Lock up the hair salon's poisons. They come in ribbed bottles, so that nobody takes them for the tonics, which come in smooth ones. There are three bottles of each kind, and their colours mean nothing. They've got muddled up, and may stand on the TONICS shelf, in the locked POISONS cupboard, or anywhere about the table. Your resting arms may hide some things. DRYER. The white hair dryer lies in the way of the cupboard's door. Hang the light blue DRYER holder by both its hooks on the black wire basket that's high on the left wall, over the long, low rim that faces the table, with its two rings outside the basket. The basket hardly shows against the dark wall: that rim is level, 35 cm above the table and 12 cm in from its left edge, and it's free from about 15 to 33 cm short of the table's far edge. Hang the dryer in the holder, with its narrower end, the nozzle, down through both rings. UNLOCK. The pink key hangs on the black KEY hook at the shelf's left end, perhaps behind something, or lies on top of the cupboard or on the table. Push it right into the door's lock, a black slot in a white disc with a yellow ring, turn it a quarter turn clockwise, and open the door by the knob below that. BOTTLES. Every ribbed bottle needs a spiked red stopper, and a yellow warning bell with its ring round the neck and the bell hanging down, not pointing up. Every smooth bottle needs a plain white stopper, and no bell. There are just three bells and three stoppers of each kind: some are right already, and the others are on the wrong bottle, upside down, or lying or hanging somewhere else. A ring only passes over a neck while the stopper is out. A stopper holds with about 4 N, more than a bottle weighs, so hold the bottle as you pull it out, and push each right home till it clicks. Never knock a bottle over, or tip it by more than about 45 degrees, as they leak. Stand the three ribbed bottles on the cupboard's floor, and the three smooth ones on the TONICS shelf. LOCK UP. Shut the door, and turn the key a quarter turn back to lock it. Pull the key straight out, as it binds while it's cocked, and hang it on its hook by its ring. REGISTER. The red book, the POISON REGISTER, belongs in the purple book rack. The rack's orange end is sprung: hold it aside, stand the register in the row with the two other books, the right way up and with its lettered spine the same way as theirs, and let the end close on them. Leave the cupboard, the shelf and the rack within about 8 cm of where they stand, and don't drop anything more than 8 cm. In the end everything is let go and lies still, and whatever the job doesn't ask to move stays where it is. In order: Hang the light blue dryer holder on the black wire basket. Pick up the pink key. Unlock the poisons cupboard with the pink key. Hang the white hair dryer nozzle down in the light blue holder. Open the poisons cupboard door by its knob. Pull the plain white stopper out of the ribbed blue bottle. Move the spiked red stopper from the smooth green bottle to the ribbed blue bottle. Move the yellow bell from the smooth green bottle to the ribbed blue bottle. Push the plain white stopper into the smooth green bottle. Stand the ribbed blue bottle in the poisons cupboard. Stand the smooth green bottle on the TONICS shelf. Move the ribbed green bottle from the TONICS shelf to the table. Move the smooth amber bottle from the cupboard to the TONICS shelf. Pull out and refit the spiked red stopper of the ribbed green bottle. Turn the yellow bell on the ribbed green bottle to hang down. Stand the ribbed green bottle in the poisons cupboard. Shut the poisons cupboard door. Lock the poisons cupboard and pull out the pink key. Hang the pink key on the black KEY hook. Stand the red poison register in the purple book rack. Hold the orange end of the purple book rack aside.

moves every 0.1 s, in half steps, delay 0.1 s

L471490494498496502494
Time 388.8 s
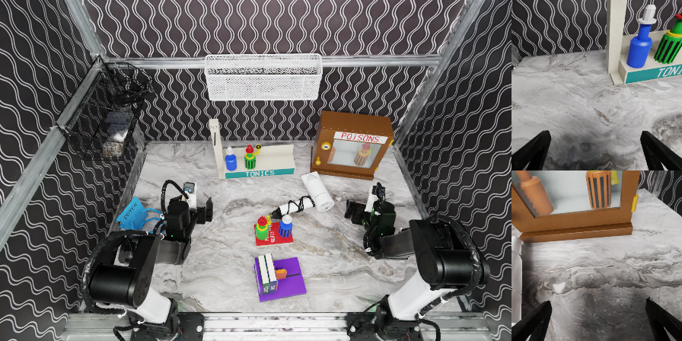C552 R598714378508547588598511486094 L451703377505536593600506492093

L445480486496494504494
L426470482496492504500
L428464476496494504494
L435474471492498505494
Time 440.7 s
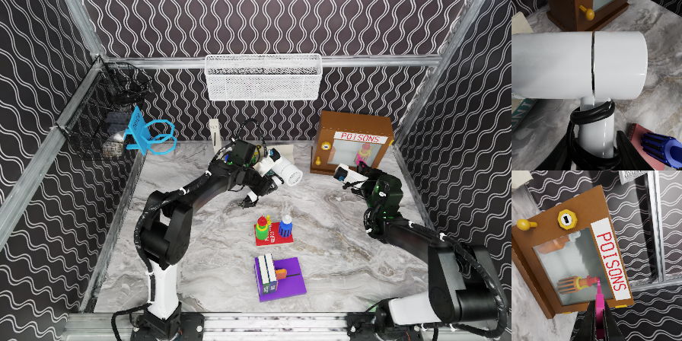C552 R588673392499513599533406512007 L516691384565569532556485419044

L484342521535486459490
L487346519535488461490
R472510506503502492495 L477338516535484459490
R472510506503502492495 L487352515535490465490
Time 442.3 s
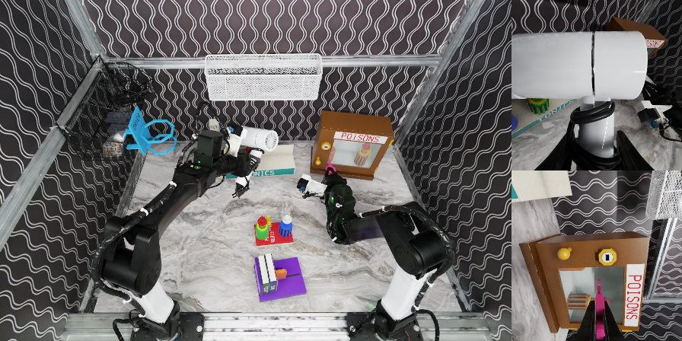C552 R565687398509506599505400505007 L501664390567544560574463444044

R486478521513510489495 L463342509544480470490
R493474519511508493495 L468352507544482472490
R502474526510506495495 L456336507546476468490
R503478518508504495495 L466346503546482474490
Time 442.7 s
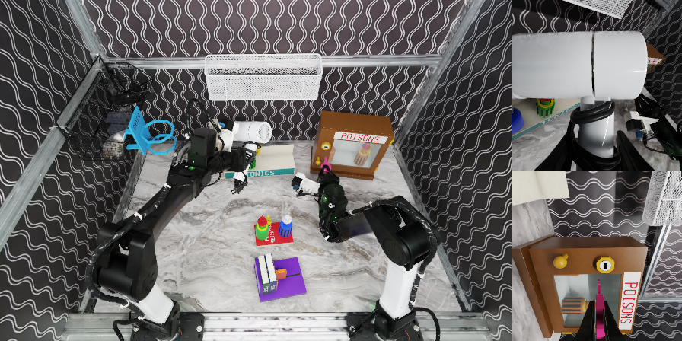C552 R563686400511502599502400502007 L497658392565539566576457451044

R501482518506504496495 L472354500544486478490
R504488524 L462342501546480472490
R504488522 L468352499544482476490
R504488530 L454334502546474470490
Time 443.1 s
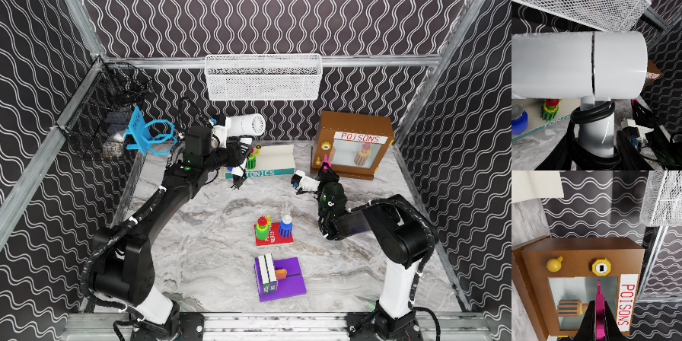C552 R564685402512500599501400500007 L493654393561534571577452457044

R502490522 L462344497548480474490
R499490518 L469354494547486480490
R495494510 L477364490547490484490
R495496508 L465350493546482476490
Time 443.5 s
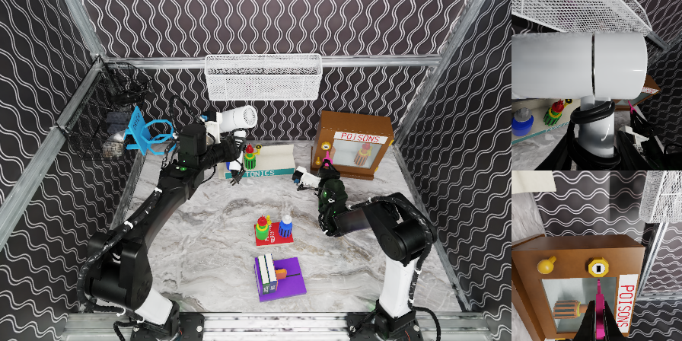C552 R565684404514499599502400499007 L490649395557530576577448463044

R495496508 L467352491546482478490
R495496508 L469354488549486482490
R495498508 L457336489550478476490
R496502504 L463346489548482478490
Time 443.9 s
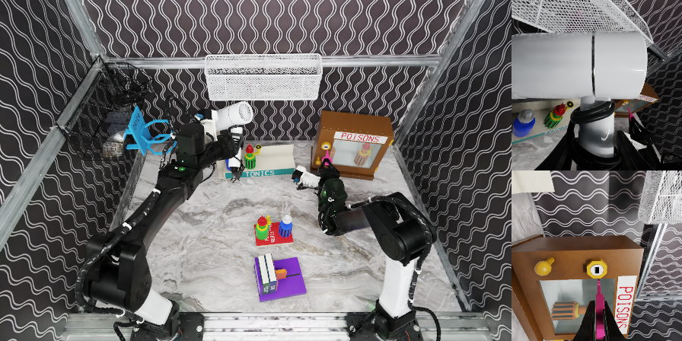C552 R564683405513498599501400498007 L488646396554527580576443468044

R498504502 L469354486547484482490
L457340487548478476490
L463344485549482480490
L467346483549484482490
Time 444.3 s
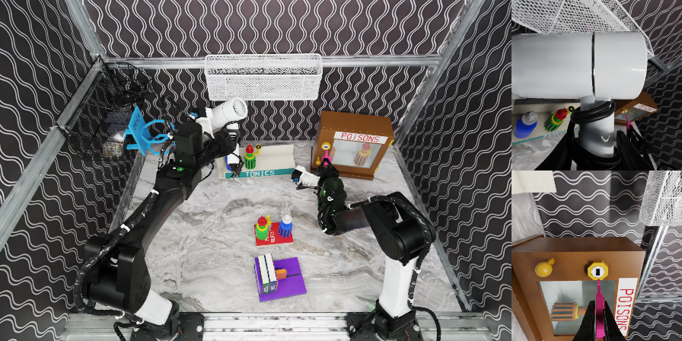C552 R564684405513499599499400499007 L485644397549524584575439474044

L474350480551490486490
L478352478551492490490
L482356477551494490490
L482358475550494492490
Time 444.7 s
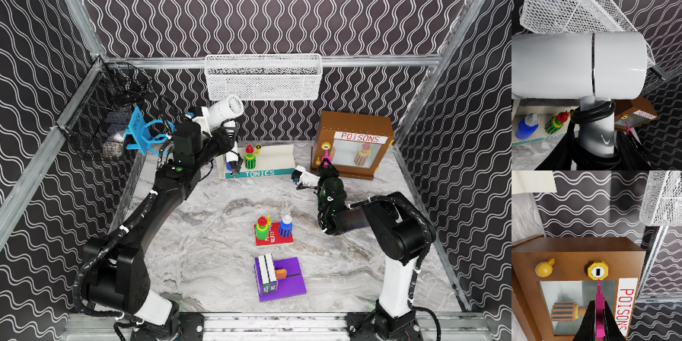C552 R564684405513499599499400499007 L484642397546523586574438476044

L466342481549484480490
L453344490544474470490
L444358502535466461490
L443376513529462458490
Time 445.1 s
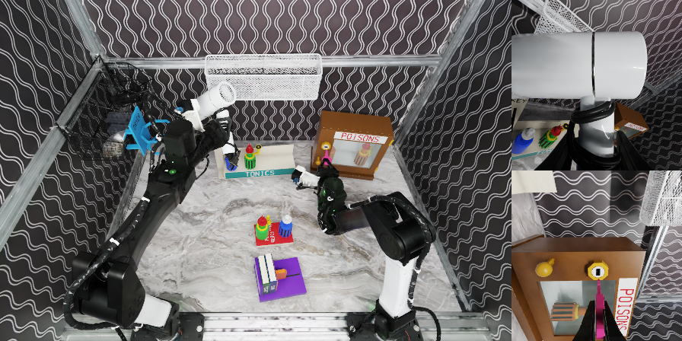C552 R564684405513499599499400499007 L478627396537507593571433477044

L443386515525460456490
L443388511524458454490
L446390508524458452490
L448396508524458452490
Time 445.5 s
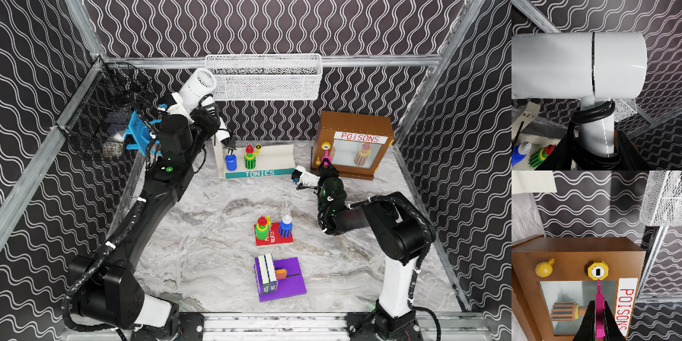C552 R564684405513499599499400499007 L469617398516499599561422490044

L456406507522460452490
L463420509520462452490
L465436513518462452490
L469454516514460453490
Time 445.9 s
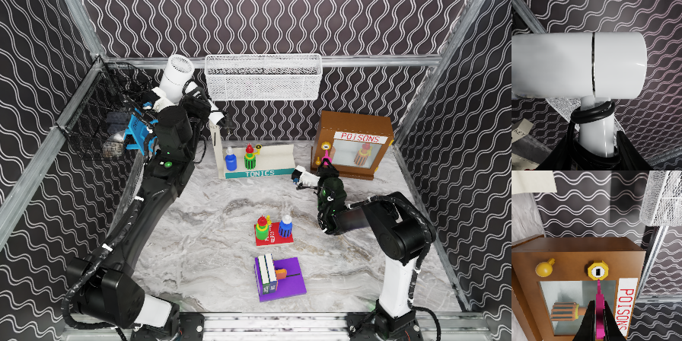C552 R564684405513499599499400499007 L462607398494491599545411495044

L471466516510460453490
L477472514510462455490
L477480510508462455490
L481492510504462456490
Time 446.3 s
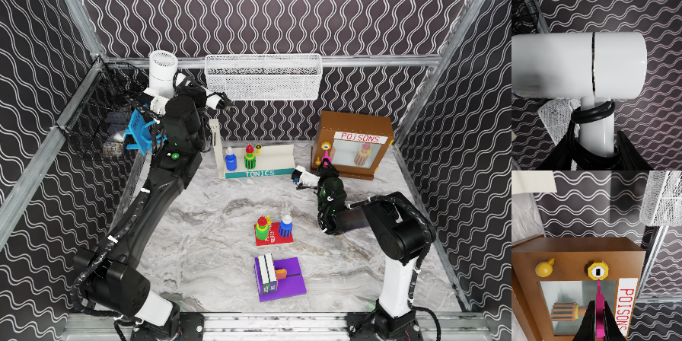C552 R564684405513499599499400499007 L458602399475490596529404497044

L485502509502462456490
L483514509500462456490
L479526510499462458490
L465536511496472470490
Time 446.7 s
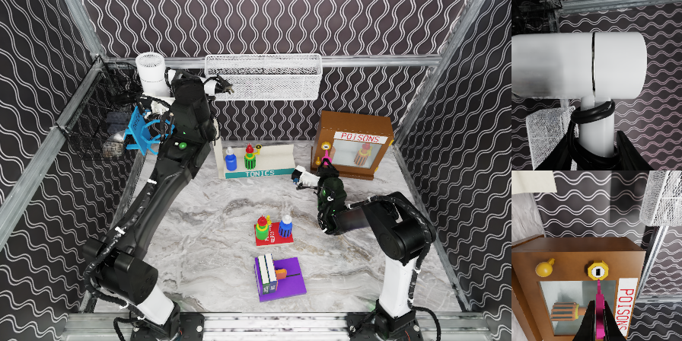C552 R564684405513499599499400499007 L455598399455494589507400496044

L461544511495482482490
L463544511493492491490
L467540513494496496490
L479542510494500498490
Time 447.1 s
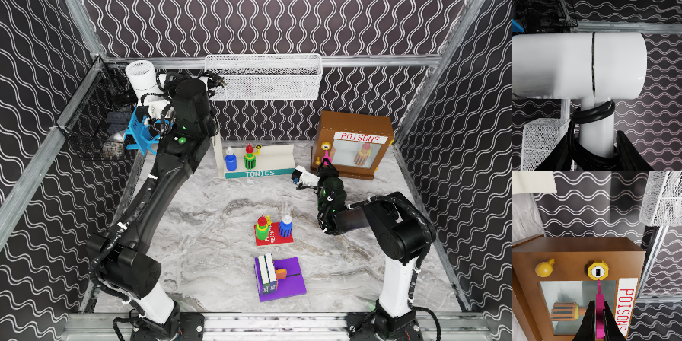C552 R564684405513499599499400499007 L447603400446498584499400498044

L492536505496504500490
L498526502498506500490
L498514500502506498490
L496508500506504498490
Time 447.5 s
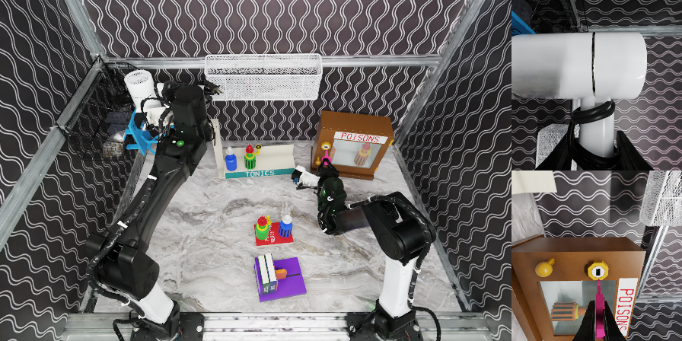C552 R564684405513499599499400499007 L446608401446502584500400502044

L496508500506504498490
L498508500506504498490
L500502502506504498490
L502498502506504498490
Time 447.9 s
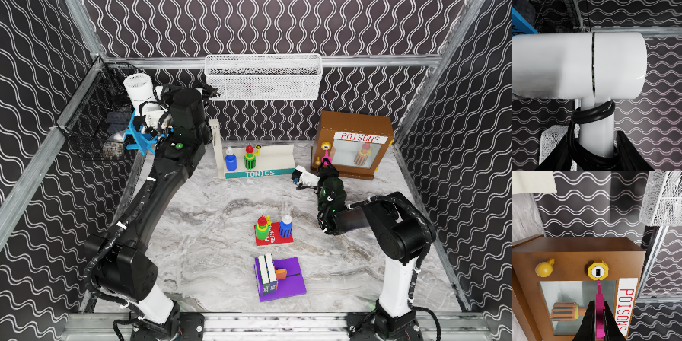C552 R564684405513499599499400499007 L445610400446502584500400502044

L504494500506504498490
L504494500506504500490
L504496500504504500490
L502496500
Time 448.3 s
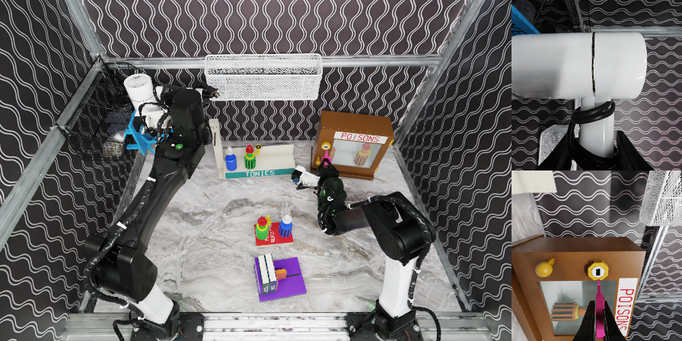C552 R564684405513499599500400499007 L445610400447501585499400500044

L502496500
hold
hold
hold
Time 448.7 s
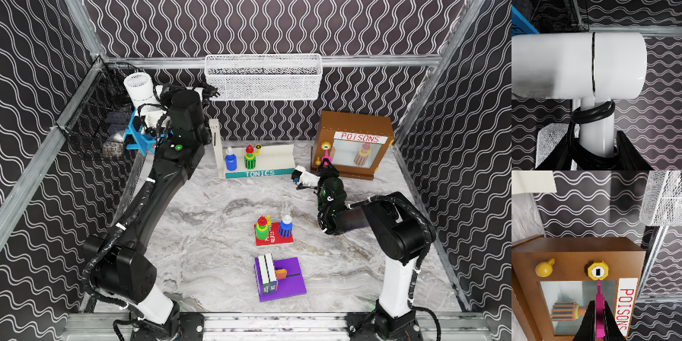C552 R564684405513499599500400499007 L445609400448500585499400499044

hold
L498522502
L496540502496500500490
L494562504
L496572506
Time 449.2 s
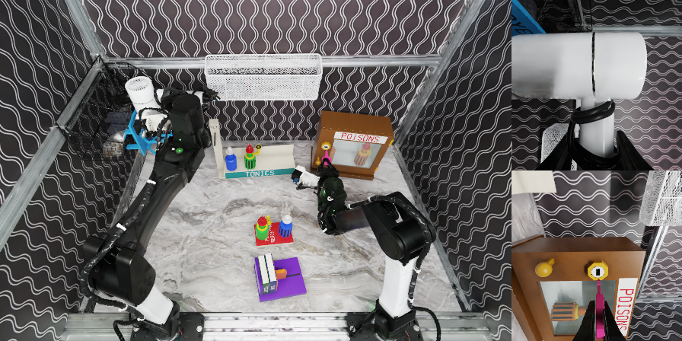C552 R564684405513499599500400499007 L445615400448502585500400502044

L500548504
L500538502
L502524500508500497490
L500524500508500497490
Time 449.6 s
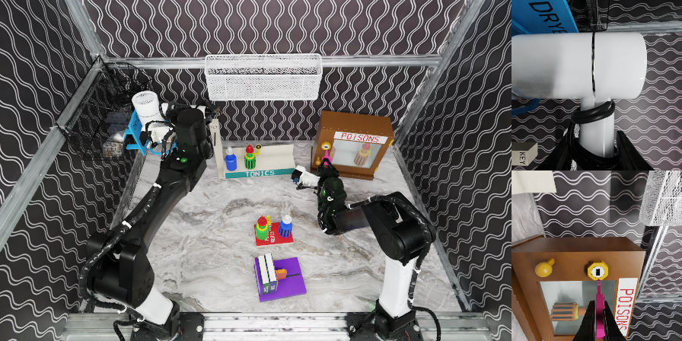C552 R564684405513499599500400499007 L445626401449503586501400504044

L500524500506498498490
L500520500506498498490
L500516500506498498490
L500510500
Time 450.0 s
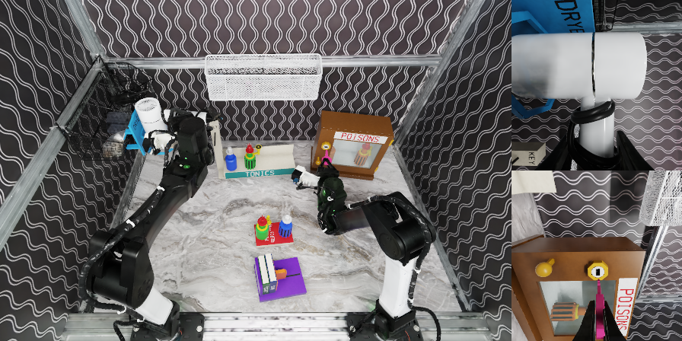C552 R564684405513499599500400499007 L445631401449503586500400503044

L500508500
L500508502
L500514502
L500518502
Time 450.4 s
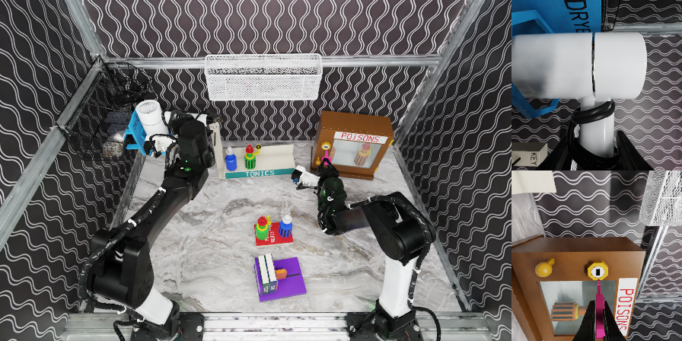C552 R564684405513499599500400499007 L445632401449502586500400502044

L500520502
L500516502
L500510502
L500504502
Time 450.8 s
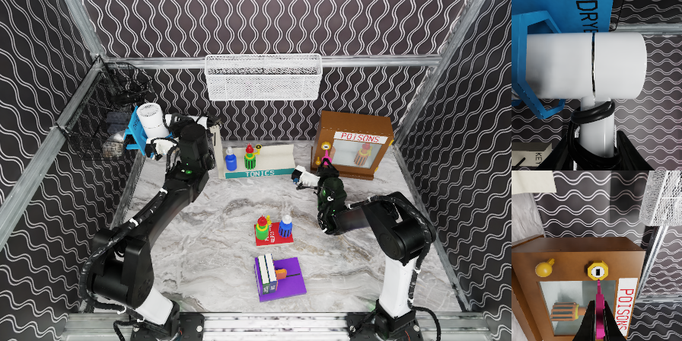C552 R564684405513499599500400499007 L445634401449502586500400502044

L500504504
L500506504
L500506502
L500506504
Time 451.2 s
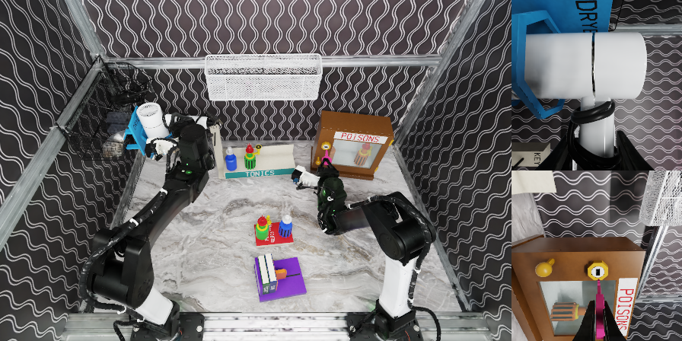C552 R564684405513499599500400499007 L444634401449501586500400501044

L502508504
L502506504
L502506504
L502506504
L502506504
L502506504
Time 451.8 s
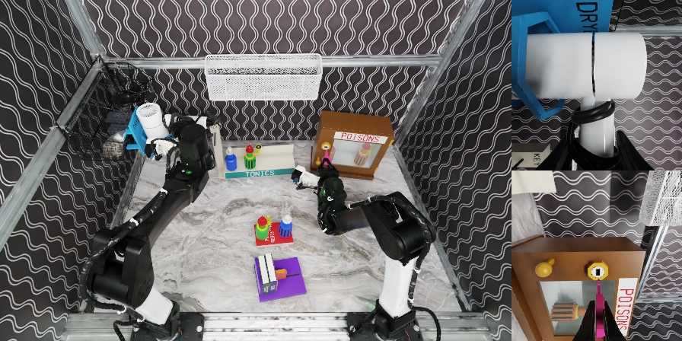C552 R564684405513499599500400499007 L444634401448501585499400501044

hold
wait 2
L500510500
L500518500
L500526500
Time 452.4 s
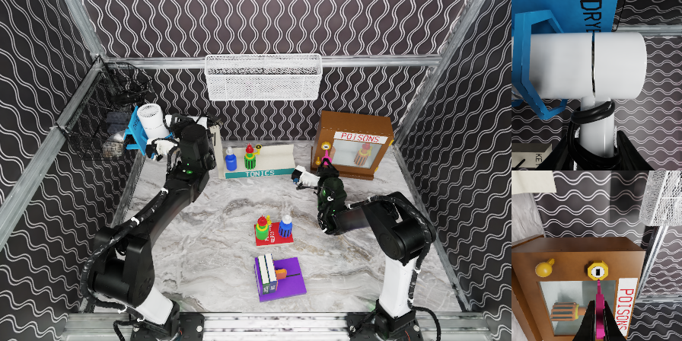C552 R564684405513499599500400499007 L444635401448501585499400501044

L500528502
L500528502
L500524500
L500524500
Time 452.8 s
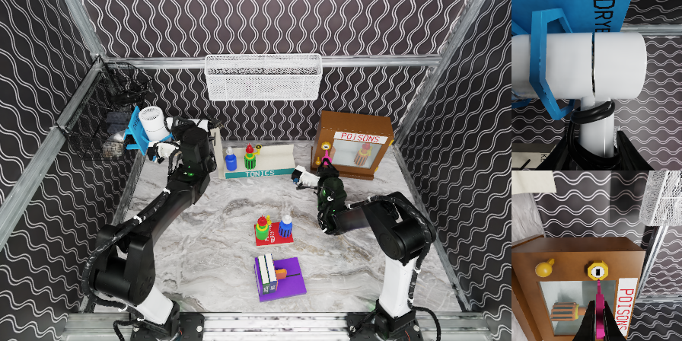C552 R564684405513499599500400499007 L444638401448501585499400501044

L500524500
L500526500
L500520500
L500514500
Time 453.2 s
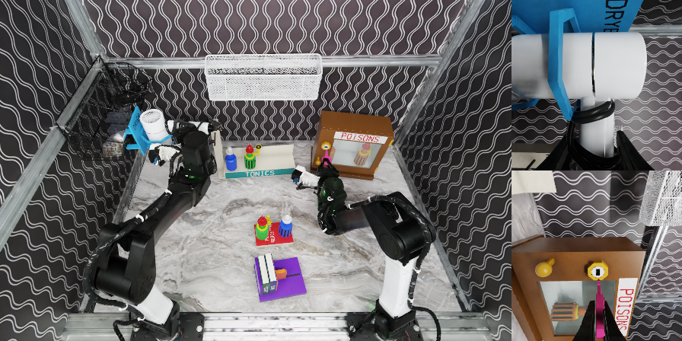C552 R564684405513499599500400499007 L444641401448501585499400501044

L502508500
L502508498
L500508498
L498508498
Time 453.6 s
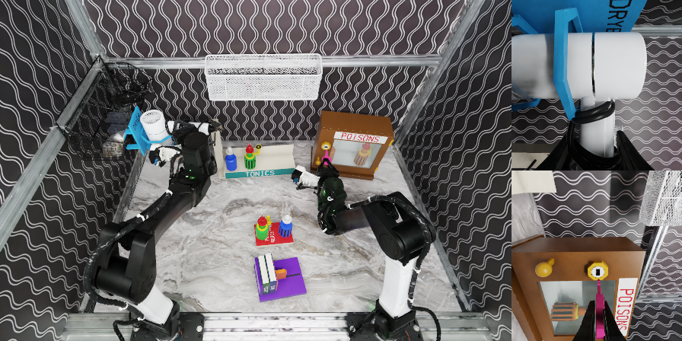C552 R564684405513499599500400499007 L444641401448501585499400501044

L500506500
L500506500
L502506500
L500504500
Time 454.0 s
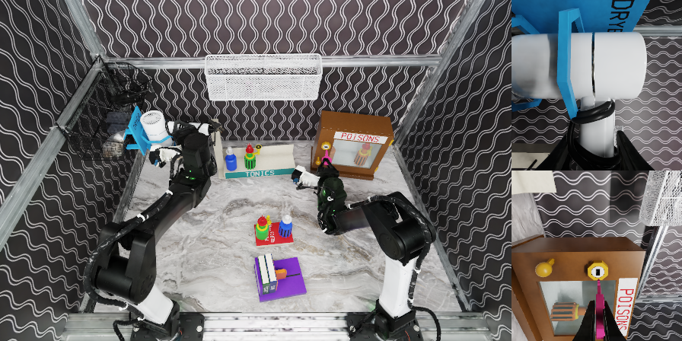C552 R564684405513499599500400499007 L444641401448501585499400500044

L500504500
L500504500
L500504500
L500504500
L500504500
L500504500
L500504500
L500504500
L500504500
L500504500
L500504500
L500504500
L500504500
L500504500
hold
R500500506 L500504500498500500532
R501500510500498500495 L500504500498500500532
R503502516 L500504500498500500528
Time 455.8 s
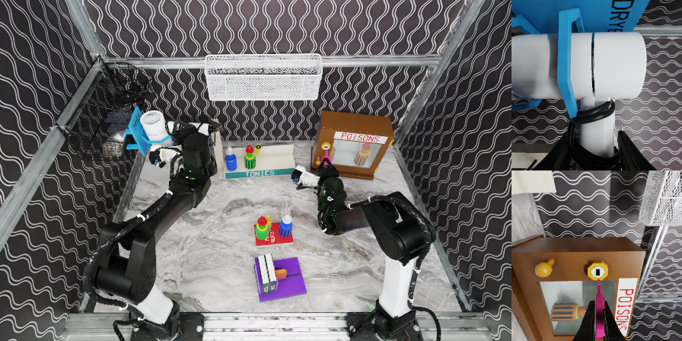C552 R564684405513499599500400499007 L444641401448501585499400500074

R505504518498496500495 L500504498
R506506520 L511504483
R501508518498494500495 L519506466
R499510512 L530506445
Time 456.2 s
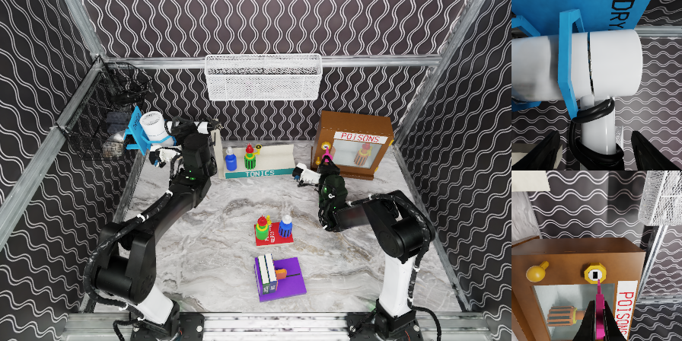C552 R565683408512497599500400497007 L445642400448501585499400501074

R498512506 L535502437
R498510504 L526500448
R500508502 L519502456
R500508502 L513506463
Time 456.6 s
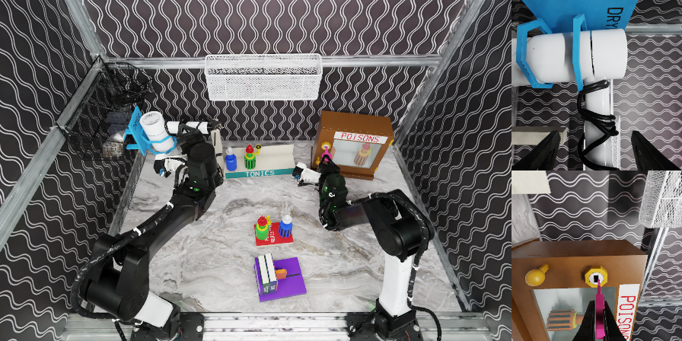C552 R565683409510498599500400498007 L451641392449500586499400500074

R500508502 L515508465
R502508502 L514506469
R502508502 L510504473
R500506502 L508506477
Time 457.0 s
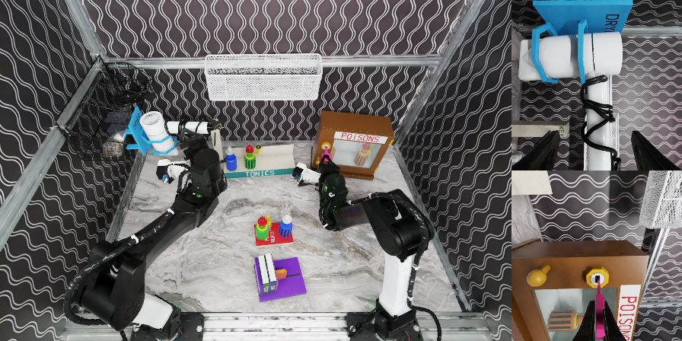C552 R565684409510499599500400499007 L453641387449500586499400500074

L508508479
L508506479
L508506479
L507506483
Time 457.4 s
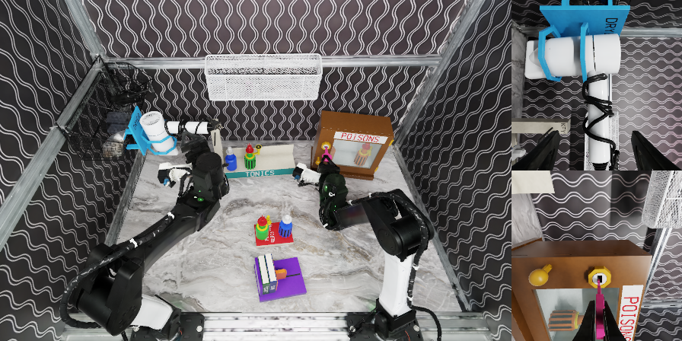C552 R565684409510499599500400499007 L454641385448500586499400500074

L505506490
L502508494
L502506496
L502506496
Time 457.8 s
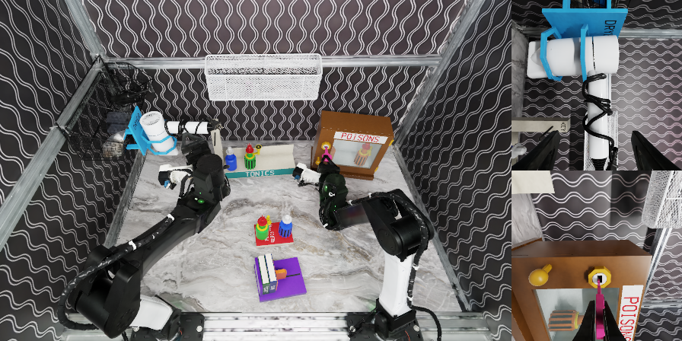C552 R565684409510499599500400499007 L455641384448500585499400500074

L502506496
L504506496
L502504498
hold
hold
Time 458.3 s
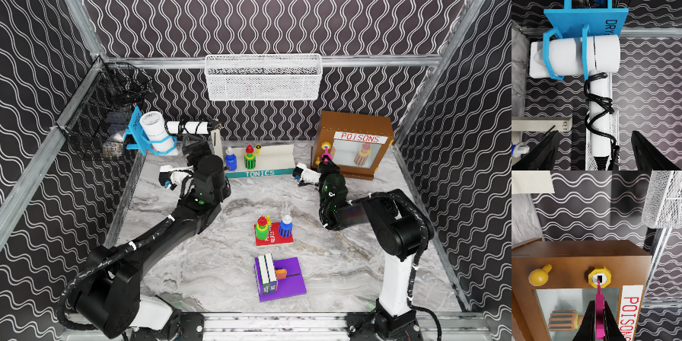C552 R565684409510499599500400499007 L455642383448501585499400501074

hold
R504500504500502500495
R506500506
R507500509
R507500511
R509502513500504500495
R507502513
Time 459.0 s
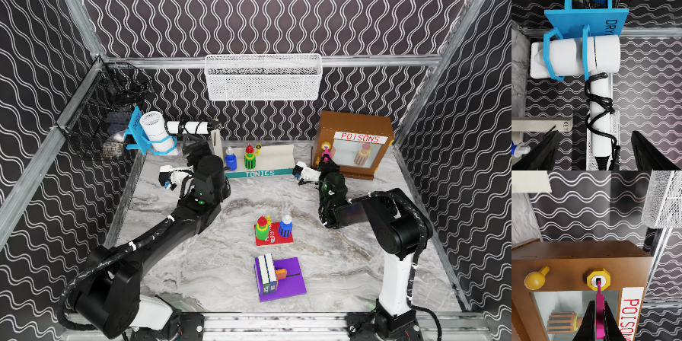C552 R565684411511499599500400498007 L455642383448501585500400501074

R505502516498504498495
R507502515498506498495
R507502513498506498495
R509502513498506500495
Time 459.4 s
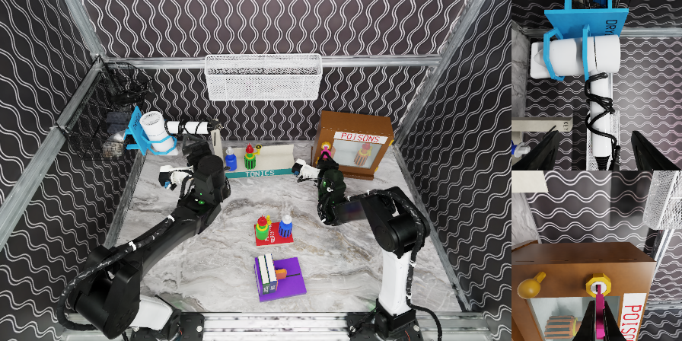C552 R565684414512499599500400499007 L455642383448501585500400501074

R509502513
R509502513
R509502515
R509502515
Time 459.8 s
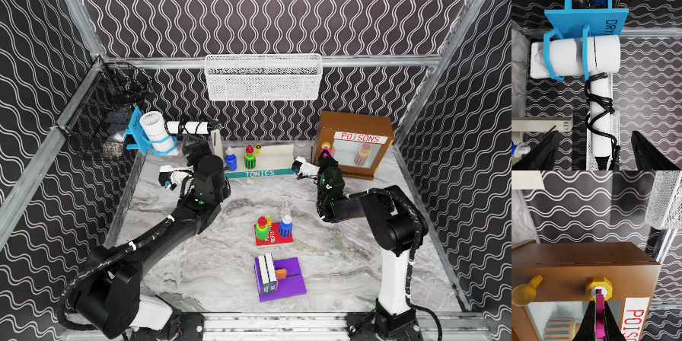C552 R565684416513499599500400499007 L455642383448501585500400501074

R509502513
R510502519
R500500500500500500495
hold
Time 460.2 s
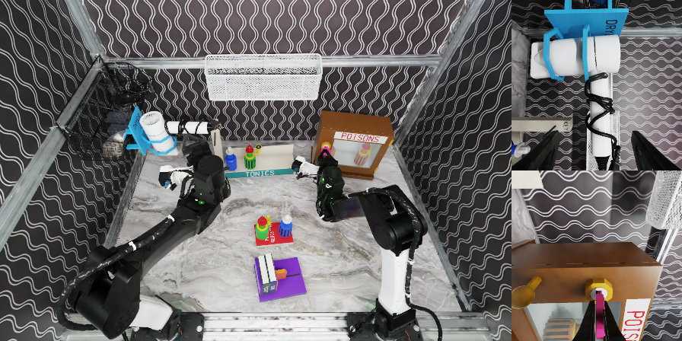C552 R565684416514499599500400499007 L455642383448501585500400501074

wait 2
R504500506
R505500512
R505500512
R507500517
R510500523
R510500523
R500500500
R500500500
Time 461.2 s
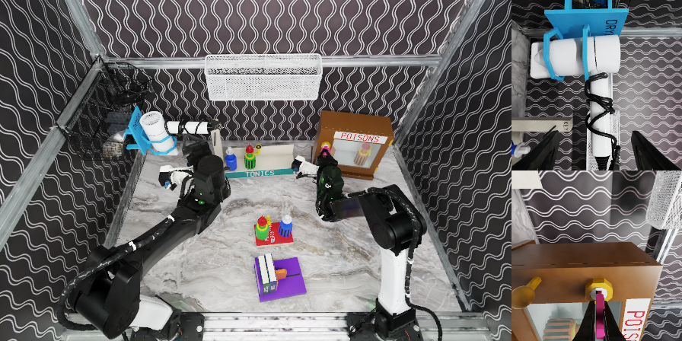C552 R565684416514499599501400499007 L455642383448501585500400501074

R502500498
hold
R502500498505500538495
R502500498510498577495
R502500498515498609495
R502500498518496625495
